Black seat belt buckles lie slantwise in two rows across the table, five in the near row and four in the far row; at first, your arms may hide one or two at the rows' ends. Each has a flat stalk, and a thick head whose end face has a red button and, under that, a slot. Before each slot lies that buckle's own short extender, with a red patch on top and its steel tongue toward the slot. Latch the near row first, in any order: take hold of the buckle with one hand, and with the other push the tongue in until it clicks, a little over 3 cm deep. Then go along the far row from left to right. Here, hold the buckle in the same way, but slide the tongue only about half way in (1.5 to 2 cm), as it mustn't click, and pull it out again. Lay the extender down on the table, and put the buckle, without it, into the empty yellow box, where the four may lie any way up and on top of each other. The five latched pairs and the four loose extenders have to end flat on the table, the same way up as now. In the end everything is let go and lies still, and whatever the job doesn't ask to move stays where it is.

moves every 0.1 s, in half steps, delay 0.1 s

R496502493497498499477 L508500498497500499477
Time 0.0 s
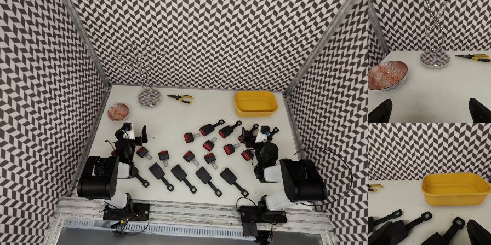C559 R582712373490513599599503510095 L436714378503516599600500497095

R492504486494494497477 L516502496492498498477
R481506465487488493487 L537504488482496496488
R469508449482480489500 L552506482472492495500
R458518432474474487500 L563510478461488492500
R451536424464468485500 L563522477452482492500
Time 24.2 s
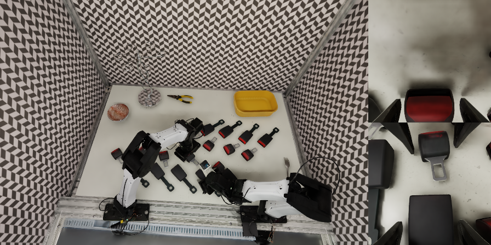C559 R521740320455575549576503565072 L504741348513599489570499571072

R500500500500500500462 L499498498500500500462
R500498500500500500462 L499498498500500500462
R500498500500500500480 L499498498500500500481
R500498500500500500486 L500498500500500500485
R500498500500500500486 L500498500500500500485
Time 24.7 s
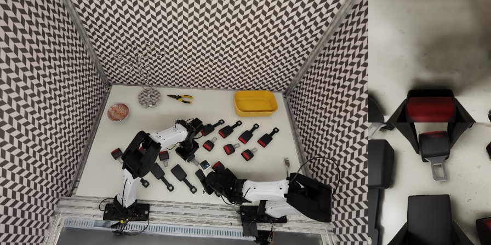C559 R521740320455575549576503565049 L504741348512599489570499571050

R500498500500500500486 L500498500500500500485
L501490497
L501482497
L501484490500508500490
L501484486500512500490
L500484484500514500490
L500488479500516500490
L499492478502516499490
L499494478502516499490
L498496480500514500490
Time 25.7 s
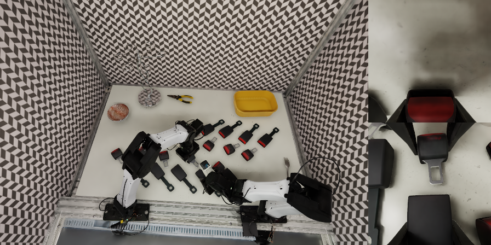C559 R522740320455575549576503565049 L504741345512599488574499567050

L500496488500510500490
L500496491500508500490
L500496491500508500490
L500496491500506500490
L500496491500506500490
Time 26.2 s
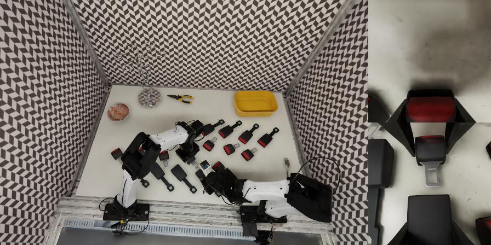C559 R522740320455575549576503565049 L504741345512599488576499565050

L500496491
L499496494
L498496497
L499496498
L500496500
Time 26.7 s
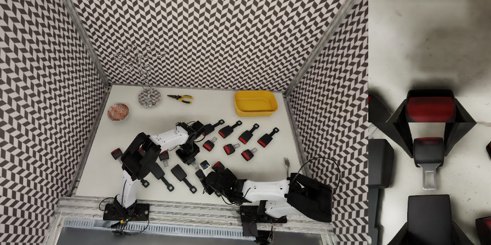C559 R522740320455575549576503565049 L504741344511599488577499563050

L498496501
L498496501
L498496501
L499496503
L501496502
L501496502
L501496502
L502496503
L502496503
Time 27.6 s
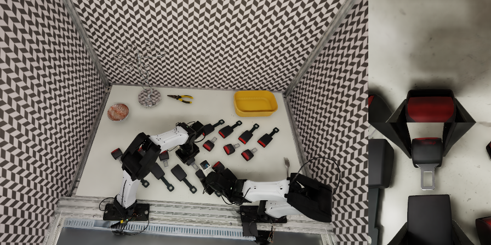C559 R522740320455575549576503565049 L504741343511599487577500563050

L502496503
L504496503504500500490
L505498502
L506498499
R500500500 L509502495504500503490
L510502492
L511502491
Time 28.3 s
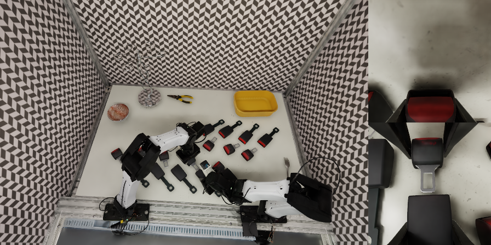C559 R522740320455575549576503565049 L505740342511599488578499563050

L511502491
L510502492
L514502488498498497490
L516502484494498494490
L519502480492498490490
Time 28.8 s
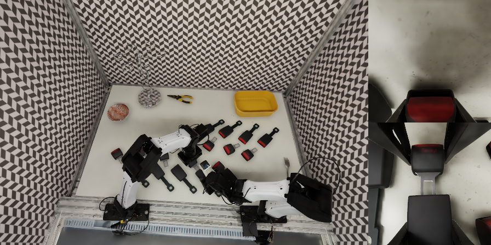C559 R522740320455575549576503565049 L507740340510599488578500562050

R498500501 L522500478492498490490
L521500479493500492490
R499498503501500502490 L523498480493500492490
R497496504 L526498476494500494490
R497496504504500503490 L527498474494500494490
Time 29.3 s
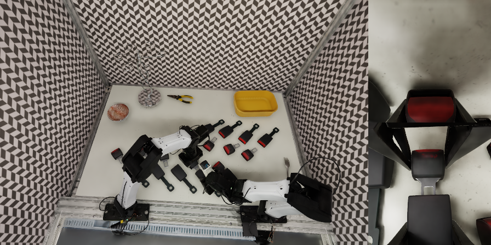C559 R521740320455575549576503565049 L508740338511598486578500563050

R497496504 L525498475496500493490
R496494505 L528498473493502492490
R494492506505500504490 L529498470493502492490
R495492507505500504490 L528498473493502492490
R495492507505500504490 L524498477493500492490
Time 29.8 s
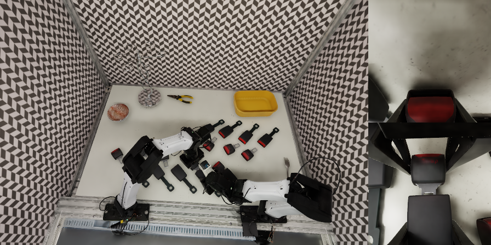C559 R521739320454574549576504565049 L510740336511598486578500562050

R497494506 L517500486496500493490
R497494506 L515500489496500493490
R497494506 L515500489496500493490
R497494506 L515500489496500493490
R498494505 L515500489496500493490
R497494506 L513500490496500493490
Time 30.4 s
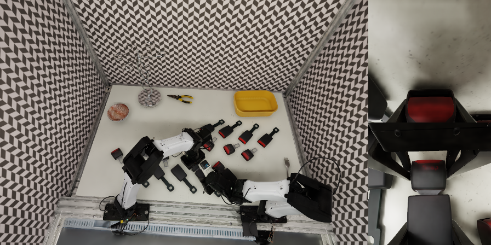C559 R521740320454574549576503565049 L511740335512598486578500563050

R496494505 L513498490497500495490
R494492506 L511496491
R494492506 L511496491
R494492506 L511496491
R496492505 L510496492
R494492506 L510496492
R494492506 L510496492
R496494505 L510496492
R495492503 L510498492
R495492503 L510498492
R495494503 L510498492
R495494503 L510498492
R497490502501500502516 L505490497499502498515
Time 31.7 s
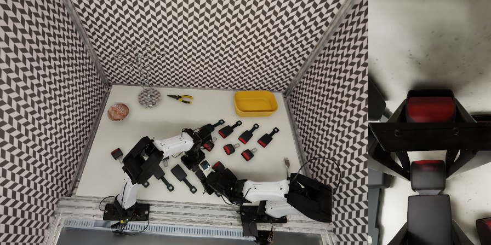C559 R521740320454574549575503566049 L511740335512598486577500564050

R500486500500500500516 L500482500500500500515
R502478499499500498513 L499472503503500501511
R514486488494498490500 L477470529509494509500
R520478482490496483500 L462454539511492515500
R523464480487496480500 L459438537510492517500
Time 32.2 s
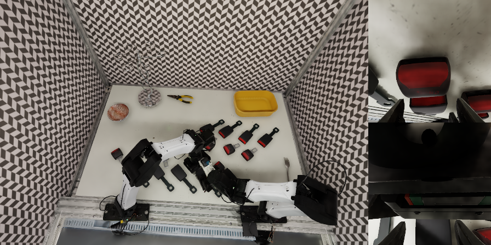C559 R518730323449567554576506565064 L517733330521596480579496561064

R516468480486494478500 L447442541511492519500
R509484479485494477500 L436456541510492522500
R486516478483492473500 L403488547508492523508
R463536479481492470500 L381510553506494524508
R469546478482492471500 L389520548506496524505
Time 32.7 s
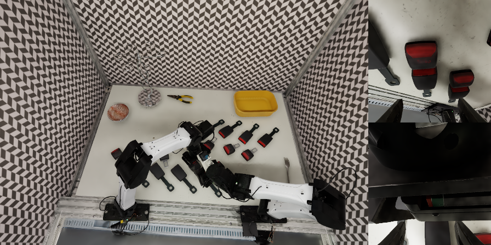C559 R512719325448566554576506565064 L513722333524595481577493563071

R464546477483492473500 L386524550506496524500
R462546478483494473500 L383524554508498523500
R444546481483494473500 L369524557505498522500
R467546477483494473500 L387522552508498523500
R482552476483494473500 L387522547507500521500
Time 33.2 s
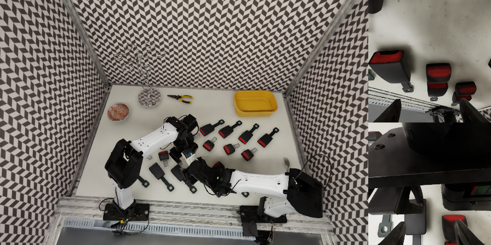C559 R497719327448568552574505567064 L498722340525595481575493566072

R490558474483496473500 L382524543505500522500
R481562474482494471500 L370524545504500523500
R492562470483494473500 L384522542504498523500
R506564469484496475500 L392524533502502524500
R516570468484496475500 L400526526502504524500
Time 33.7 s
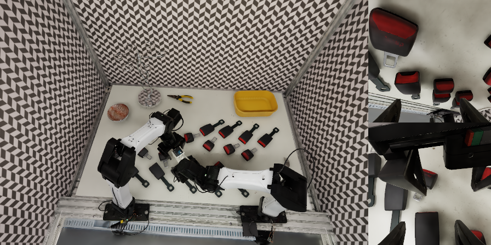C559 R490720328449570550573505568064 L487723345527595482574492567072

R516572468484496475500 L399528524502502524500
R515568469485496477500 L399528524500500525500
R516556471487496480500 L413524516500500525500
R516550471487496480500 L424528512500500525500
R517548470487496480500 L430534509500500525500
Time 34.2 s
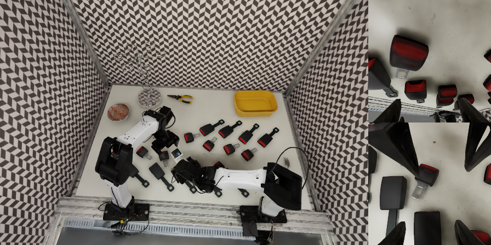C559 R489724328450571550573504568064 L481724348527595483574491566072

R520550470486496478500 L428538510500500525500
R522550469486496478500 L429538517500498525500
R522550469487496480500 L433538519502498524500
R522550469487496480500 L436536520502498524500
R523546471487496480500 L438540516502498524500
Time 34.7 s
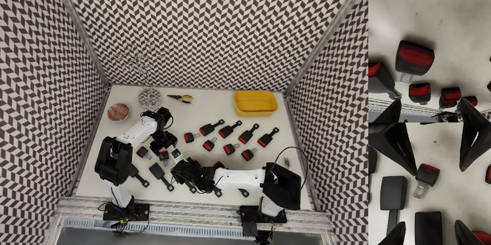C559 R489726328451572549573504568064 L478726348527595482575491566072

R523538476488496482500 L440540515500498525500
R523530483491498484500 L441538513500498525500
R518520488493498488500 L442534514500498525500
R513514490495498491500 L441534513500498525500
R509508495497498495500 L441534513500498525500
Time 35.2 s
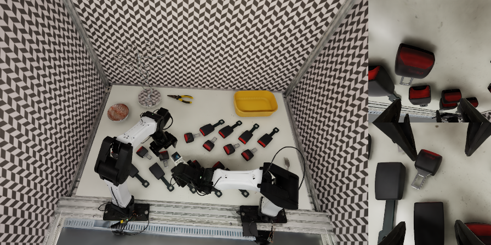C559 R491730325456578545573502569064 L478727348527595482575491566072

R503504498 L441534513498498526500
L445530512499498523500
L456524508501500522500
L468514504501502518500
L479506503502502512500
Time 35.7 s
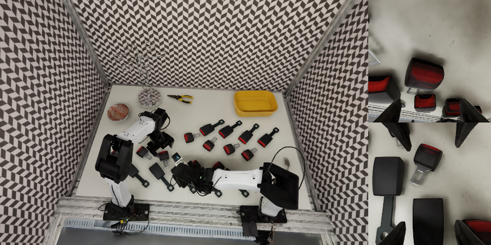C559 R492730324456578544572502569064 L473730349522596482574496567072

L485504502500500509500
L490502499499500507500
L495500498
hold
hold
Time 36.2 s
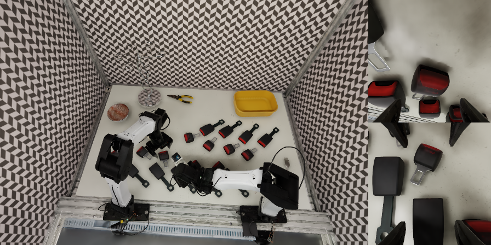C559 R492730324456578544572502569064 L471731349517597482575499566072

L503496501
L504496503
L504496503
L505496504
L505496504
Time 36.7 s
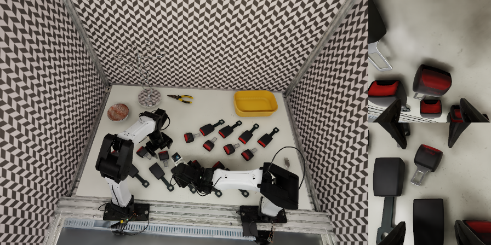C559 R492730324456578544572502569064 L471731349516597481575500566072

L504498503
hold
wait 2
R502510499499502498508 L502500499501504497500
R502518499499502498508 L502500499499508498500
R501540497499502498505 L501500497500520500500
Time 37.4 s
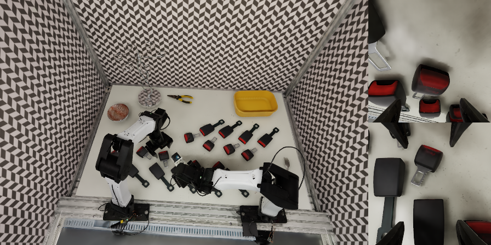C559 R491731324456578544572502569071 L471731350517597482575499566072

R500556496 L501500497500530500500
R497552495 L503500496500542500500
R494538497499502503500 L502500495500550500500
R490512499501504506500 L501500493500554500500
R490500499499504507500 L497500490498554501500
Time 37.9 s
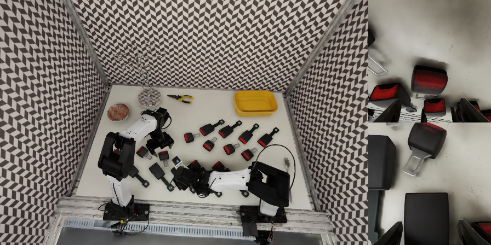C559 R492740324458580543572501569072 L472731349514597478587498549072

R495498498 L496504493498544501500
L496510493499536503500
L496522493501526502500
L495530496501516502500
L496534497501510502500
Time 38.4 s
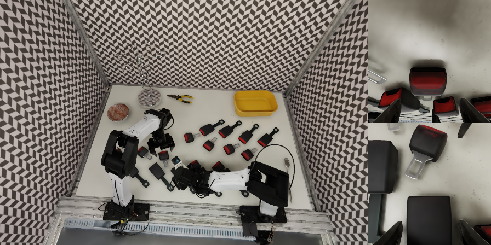C559 R491740324457579543573502569072 L472733349510596476595498532072

L495538498501508502500
L497530502503506501500
L499528503503506501500
L499526503
L498528501
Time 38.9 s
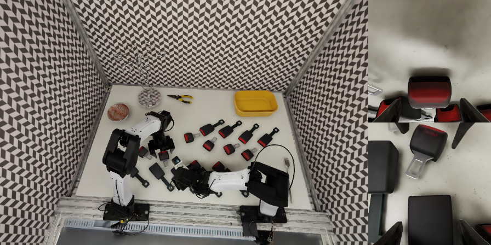C559 R491740324456579543573503568072 L472737348509596475595499530072

L497528499
L497522499
L498518501
L498514501
L497512499
